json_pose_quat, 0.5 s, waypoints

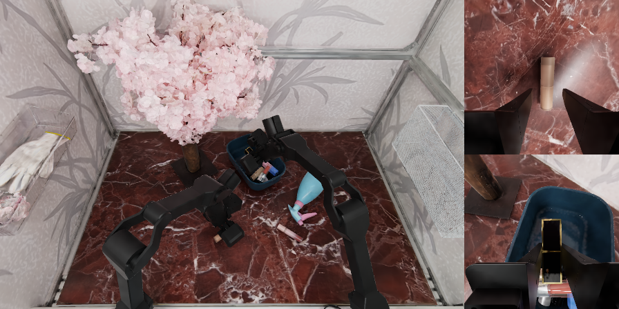R 529 -30 97, 44 42 -79, 69 -72 0, 19. L 265 80 44, -2 -17 -99, -79 -60 12, 39. Camera -113 56 874, 64 -1 -77, 0 -100 1
{"right": {"position": [0.529, -0.030, 0.097], "rotation": [0.121, -0.878, -0.353, -0.300], "gripper": 0.019}, "left": {"position": [0.265, 0.080, 0.044], "rotation": [0.080, 0.894, -0.441, 0.028], "gripper": 0.039}}

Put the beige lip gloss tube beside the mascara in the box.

{"right": {"position": [0.536, -0.022, 0.069], "rotation": [0.123, -0.879, -0.352, -0.298], "gripper": 0.007}, "left": {"position": [0.263, 0.076, 0.017], "rotation": [0.080, 0.894, -0.440, 0.028], "gripper": 0.009}}
